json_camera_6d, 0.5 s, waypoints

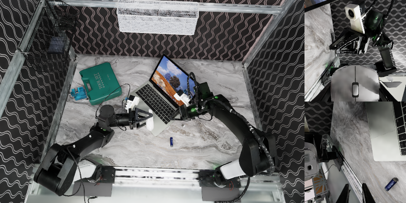R 100 78 893, -82 34 46, 53 13 84, 20. L -14 74 834, 100 -6 7, 4 -44 -90, 57. Camera 989, 2 -47 -88
{"right": {"position": [0.100, 0.078, 0.893], "rotation": [-0.229, -0.930, 0.287, 0.526, 0.131, 0.841], "gripper": 0.020}, "left": {"position": [-0.014, 0.074, 0.834], "rotation": [-0.089, -0.896, 0.436, 0.039, -0.440, -0.897], "gripper": 0.057}}

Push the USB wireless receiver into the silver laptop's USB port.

{"right": {"position": [0.174, 0.122, 0.995], "rotation": [-0.615, -0.737, 0.281, 0.771, -0.488, 0.409], "gripper": 0.027}, "left": {"position": [-0.056, 0.048, 0.906], "rotation": [-0.028, -0.919, 0.394, 0.620, -0.325, -0.714], "gripper": 0.047}}
